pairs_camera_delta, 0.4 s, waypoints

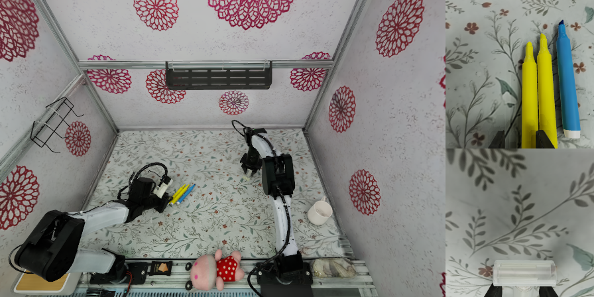R 135 121 1017, -7 73 68, 89 35 -29, 32. L -249 222 919, 39 6 92, 82 42 -38, 26. Camera 875, -1 -64 -77

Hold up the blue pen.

R: position x=+0 y=+0 z=+0 grip=+1 | L: position x=+5 y=-20 z=-4 rotation rx=+3.8 ry=+1.3 rz=-1.2 grip=+1
